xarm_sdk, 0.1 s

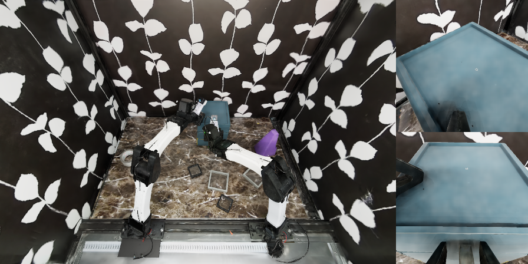R 475 -38 199, 91 -4 -41, -4 -100 2, 36. L 552 19 236, 65 -59 -47, -67 -74 1, 0. Camera -113 52 907, 62 -1 -78, 0 -100 1
right.set_servo_cartesian([475.3, -37.7, 199.3, 177.8, -65.9, -0.3])
right.set_gripper_position(319)
left.set_servo_cartesian([551.7, 19.4, 235.6, 179.4, -62.0, -41.5])
left.set_gripper_position(0)

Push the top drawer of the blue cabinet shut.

right.set_servo_cartesian([465.3, -37.6, 200.3, 178.5, -66.2, -1.0])
right.set_gripper_position(318)
left.set_servo_cartesian([547.5, 23.2, 209.6, 177.2, -57.6, -39.2])
